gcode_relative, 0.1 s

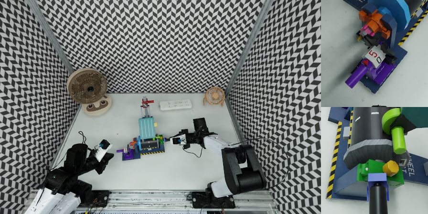R 278 -117 107, 19 85 -50, 86 11 51, 14. L 167 196 146, 57 -52 -64, -67 -74 0, 0. Camera -114 -60 871, 64 1 -77, 1 -100 -1

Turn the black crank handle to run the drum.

T1 G91 G1 X-2.7 Y-0.4 Z-7.7 A0.0 B0.0 C0.0 S0.0
